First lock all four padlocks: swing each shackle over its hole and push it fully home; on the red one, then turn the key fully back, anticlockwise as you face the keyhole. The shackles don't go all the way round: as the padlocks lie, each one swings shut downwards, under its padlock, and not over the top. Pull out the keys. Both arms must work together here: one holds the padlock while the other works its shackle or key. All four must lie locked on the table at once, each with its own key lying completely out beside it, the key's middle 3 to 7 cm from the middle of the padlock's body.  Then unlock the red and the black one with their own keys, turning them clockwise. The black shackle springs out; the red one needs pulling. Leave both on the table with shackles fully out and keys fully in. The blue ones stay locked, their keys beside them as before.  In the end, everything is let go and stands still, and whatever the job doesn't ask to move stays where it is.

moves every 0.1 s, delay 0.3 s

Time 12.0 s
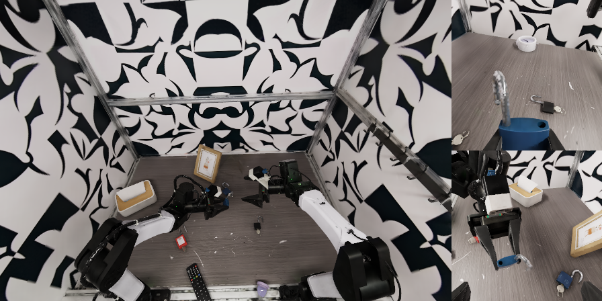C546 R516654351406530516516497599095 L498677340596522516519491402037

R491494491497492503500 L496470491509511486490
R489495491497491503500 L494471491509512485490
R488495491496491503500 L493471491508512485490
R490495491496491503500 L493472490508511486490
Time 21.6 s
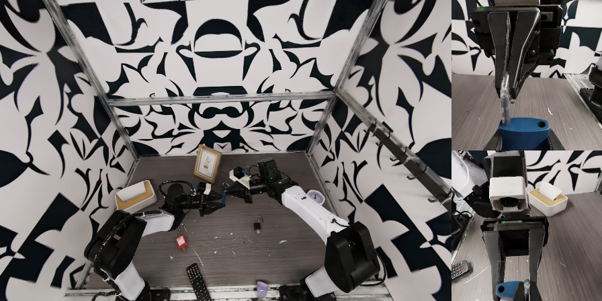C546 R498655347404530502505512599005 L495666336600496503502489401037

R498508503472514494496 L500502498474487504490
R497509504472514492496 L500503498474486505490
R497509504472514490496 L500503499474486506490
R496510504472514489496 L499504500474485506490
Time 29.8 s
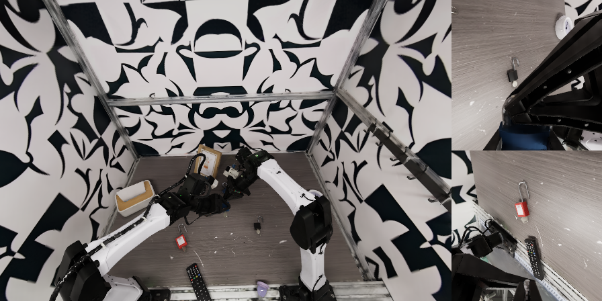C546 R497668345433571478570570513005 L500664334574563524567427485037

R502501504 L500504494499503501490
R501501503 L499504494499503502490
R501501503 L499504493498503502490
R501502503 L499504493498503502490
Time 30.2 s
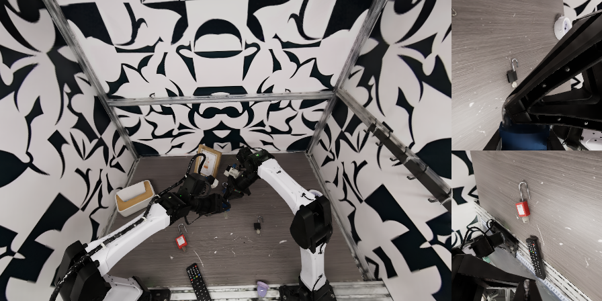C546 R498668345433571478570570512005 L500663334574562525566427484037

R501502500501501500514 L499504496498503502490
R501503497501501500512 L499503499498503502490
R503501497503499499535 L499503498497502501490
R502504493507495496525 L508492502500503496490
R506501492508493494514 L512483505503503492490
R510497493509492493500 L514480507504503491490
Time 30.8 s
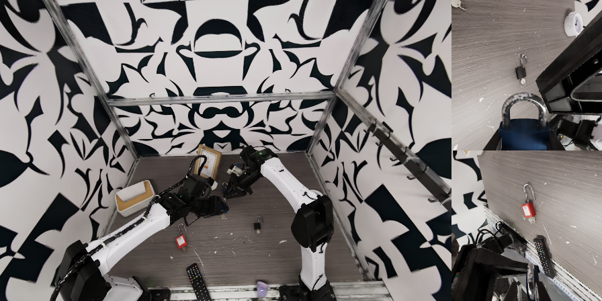C546 R500666347428566479568574502023 L498668332570568523571432485037

R517490491511494496500 L514479507502503488490
R522490487512496498500 L513478505499503486490
R519501477512497504500 L513478504497503480490
R513510471512497509500 L513479502496504474490
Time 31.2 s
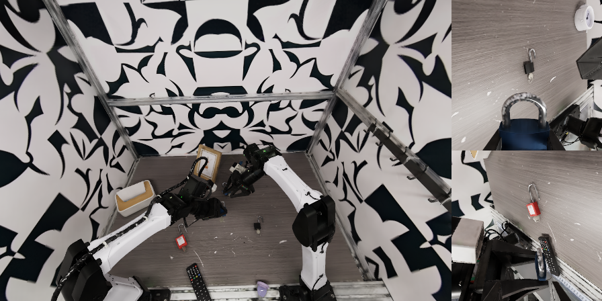C546 R502662348426564480566575499042 L497670331568571521574434486037

R503519471513497514500 L514478500496505469490
R496522478515498517500 L515470500497506466490
R492523481516500518500 L517459501500506463490
R491521483516502519500 L518453501502506461490
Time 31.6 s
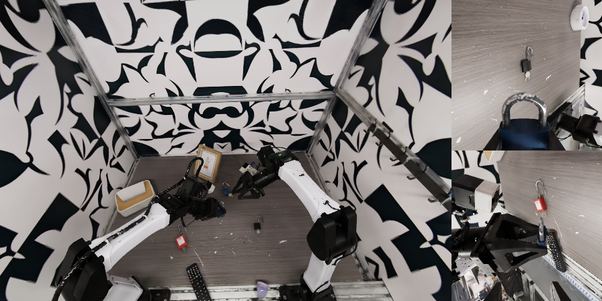C546 R510658342419556485558582495042 L495673332573566517568427492037

R489517484516504520500 L516452499502506461490
R488515486516506520500 L515452499503506462490
R488510495516504513500 L514451500505507469490
R487506498516506512500 L513451500506507471490
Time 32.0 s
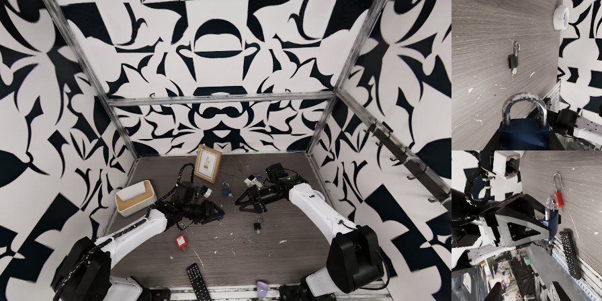C546 R511664332406534491535593491042 L494675332587547513547412502037

R486505498516507511500 L511453500506507473490
R486509494514508510500 L508462498505506475490
R486504498514508508500 L507467498504506479490
R486499500515508508500 L507467499505506481490
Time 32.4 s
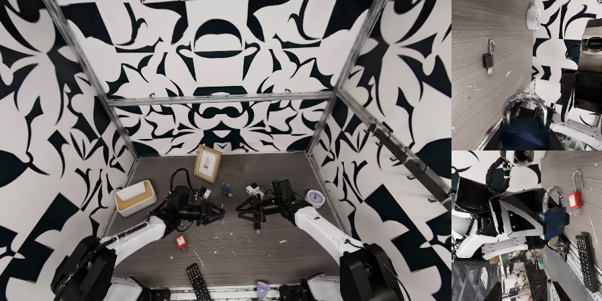C546 R510666328402520495520597490042 L494671332594530513530405504037

R487498500515509508500 L506466499506506482490
R488502499514510507500 L504468498506506483490
R488504499512511507500 L503471496506506484490
R488505501511513508500 L503472496506506484490
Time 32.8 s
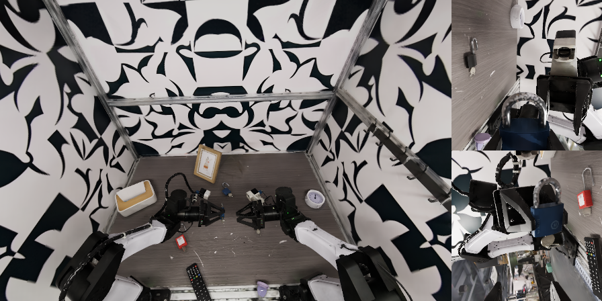C546 R509668325401511498511599489042 L494670332597518514517402507037

R489504503511513506500 L503472496507506486490
R491501506511513505500 L503473496507506489490
R492497508512512504500 L502473496508505491490
R493500508511512502500 L502475496508505492490
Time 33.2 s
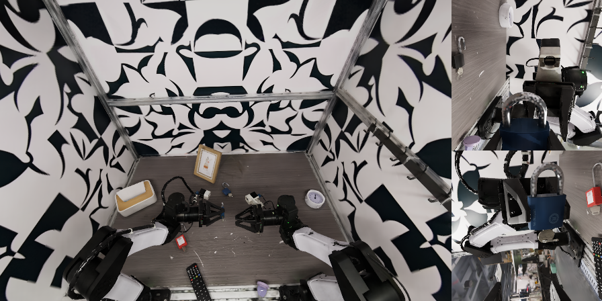C546 R508669322400505498505599489042 L494669332599509514508401509037

R493504507510511501500 L502477496508505493490
R493506507509511501500 L502480497507504494490
R495504509509511501500 L502485499506503496490
R497501513508512501500 L501488501505502497490
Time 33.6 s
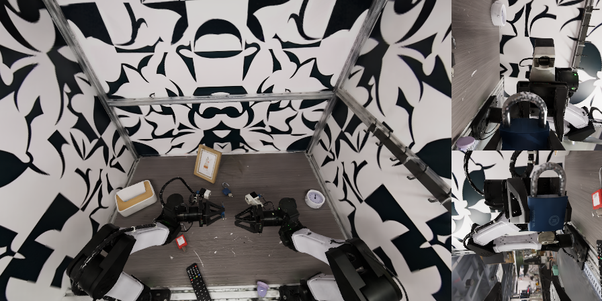C546 R507668322400502499502600491042 L494667332599505512504400508037

R499499515507511501500 L501491502504500498490
R500499514504510501500 L501493503503499498490
R500499512502508500500 L501497502
R500500509500506500500 L501499502
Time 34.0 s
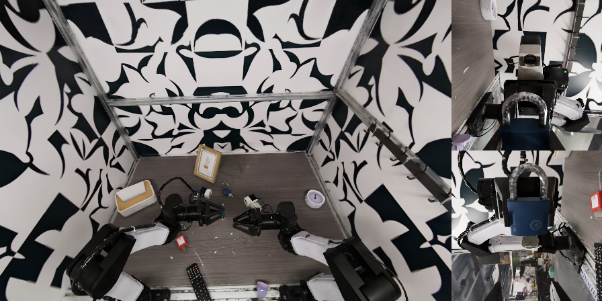C546 R506669320400501501501600496042 L494664330600501509500400504037

R500501505499503500500 L501501502
R500501502 L501502502
L501502501
hold
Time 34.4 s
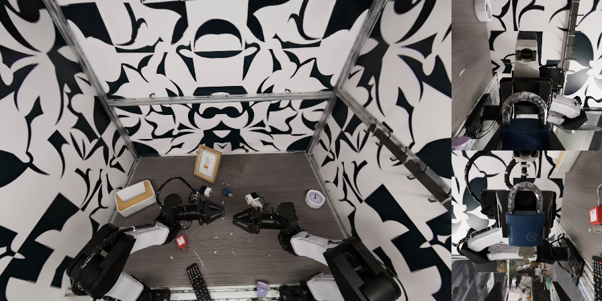C546 R506669323400501508501600500042 L494662331600499509499400502037

hold
hold
hold
hold
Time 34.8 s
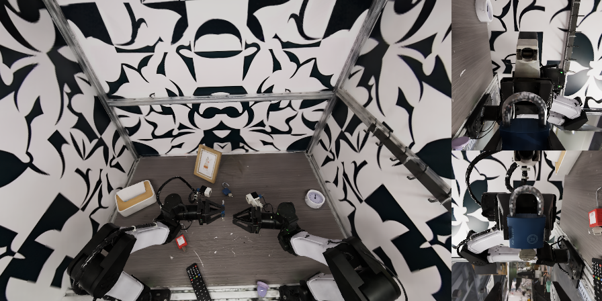C546 R506669324400501510501600500042 L494663331600499509499400502037

hold
R493500501501499499500
R486500502
R487500503
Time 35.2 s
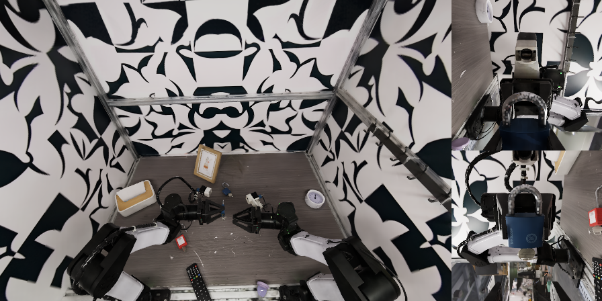C546 R506669324400501510501600499042 L494663331600499509499400502037

R486497508502501499500
R486495510503502499500
R485495509504502499500
R489496508503502499500
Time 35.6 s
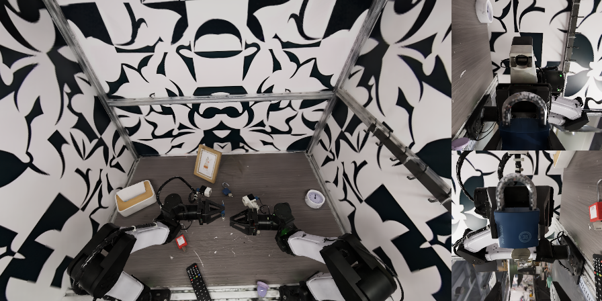C546 R503671322400502506502600498042 L494663331600499509499400502037

R492497508503503499500
R491497509502503499500
R490496508502502500500
R491496508
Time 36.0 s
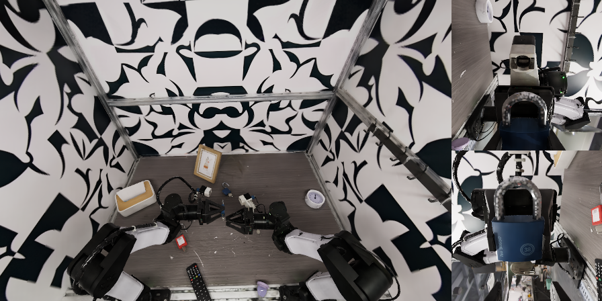C546 R499670323400502506502600499042 L494663331600499509499400502037

R492495508503502500500
R491493507503502500500
R493492507504501500500
R495494507503501500500
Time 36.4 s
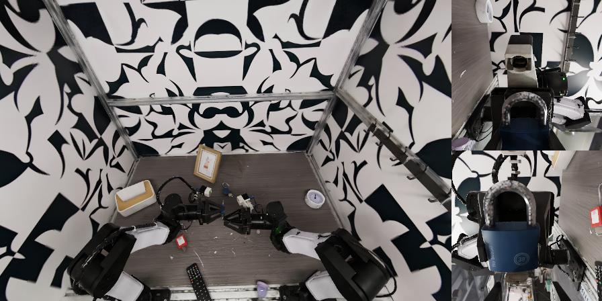C546 R497671323400503507503600498042 L494663331600499509499400502037

R497496507503502500500
R498496507
R498495506
R498495505
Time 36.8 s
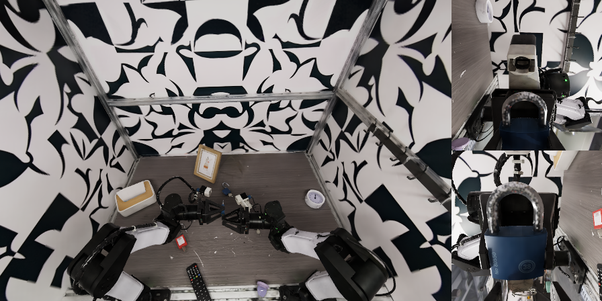C546 R495671323400503507503600499042 L494663331600499509499400502037

R498496504
R499497503
R499499502
hold
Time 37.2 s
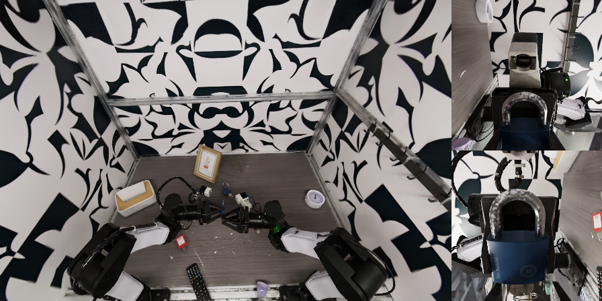C546 R495670325400503508503600500042 L494663331600499509499400502037

hold
hold
hold
R500499499
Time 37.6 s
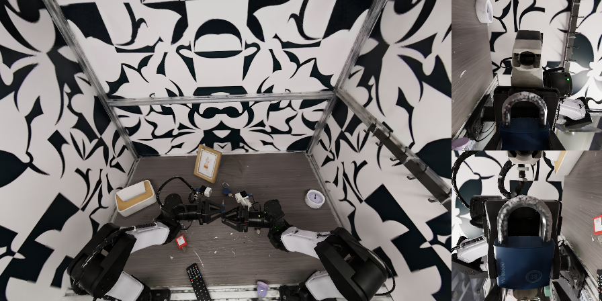C546 R495670325400503509503600501042 L494663331600499509499400502037

hold
R500498500500499500494
R500498500500500500494
R500498500500500500489
R501499499500500500492
R501498499
R501498499
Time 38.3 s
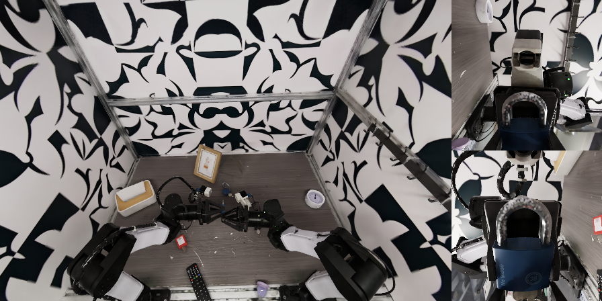C546 R495670325400503509503600501033 L494663331600499509499400502037

R501498499
R501497499
R501497499501500501494
R501497499501500501494
R501498499500500501487
R501499499500500501487
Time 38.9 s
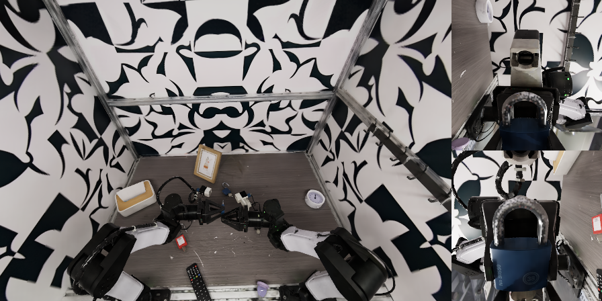C546 R495670325400504509504600500028 L494663331600499509499400502037

R500499499500499501488
R500499499500499501494
R500499499500500501494
R500499498500499501494 L500500501
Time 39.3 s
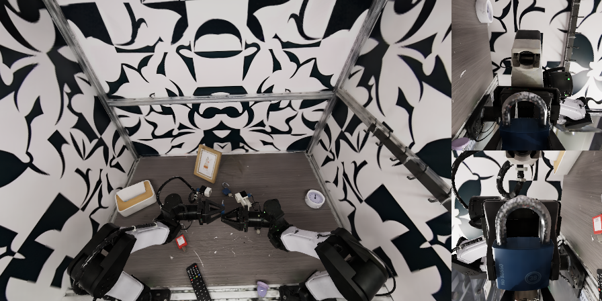C546 R495670325400503509503600500021 L494663331600499509499400502037

R500499498501499500504
R501499497501498501500 L500500502500499500490
R501499496501498502500 L500500503500498499490
R501499495501497502500 L500500504
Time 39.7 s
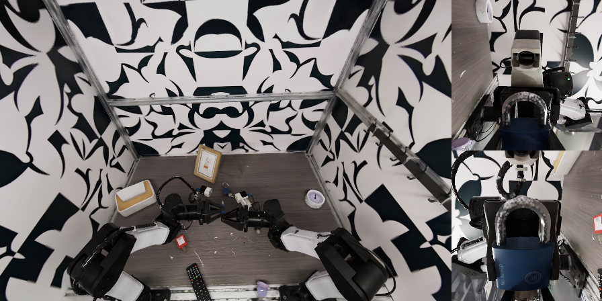C546 R495670325400503509503600500021 L494663331600499509499400502037

R501500493501496501500 L500501506500497499490
R500502492500495500500 L500503507499496500490
R501502490500494500500 L500503508499495500490
R501502488500492500500 L500503510499494501490
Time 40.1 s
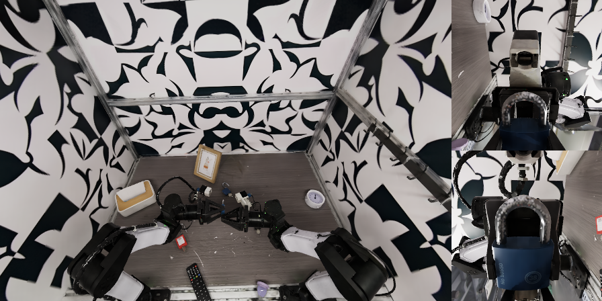C546 R495669325400502509502600500021 L494662331600498509498400501037

R502502486500491499500 L500503513499492501490
R502502484500490499500 L499503515499491501490
R502502482500489499500 L498504518499489501490
R503502482500489499500 L498504519499489501490
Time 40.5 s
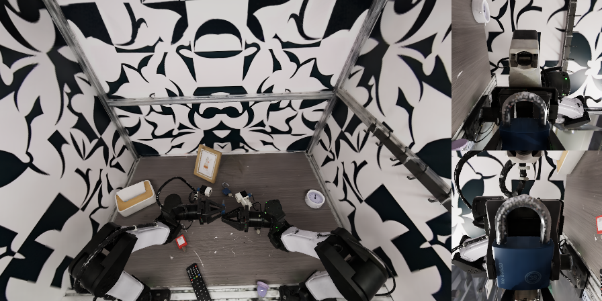C546 R495669325400502508502600501021 L495662331600498509497400501037

R504502483500490499500 L497503518499489501490
R503502488500493499500 L498502513500492501490
R503504493500496499500 L498501509500495501490
R503505496 L498500506501497500490
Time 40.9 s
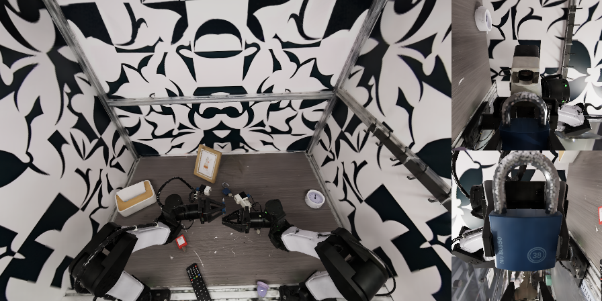C546 R495668322400501500501600501021 L495662334599498516498400502037

R502506498 L499499504
R502507499 L499498504
R502507499 L499498504
R502507499 L499498503
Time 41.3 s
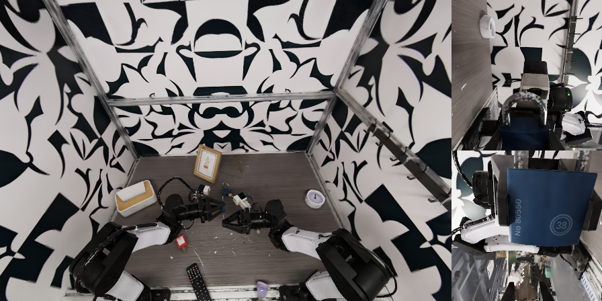C546 R496667319400500496500600502021 L494663335598499520499400503037

R501506500 L499497502
R501504500 L499497502
R500503500 L499497501
R500502500 L500497501
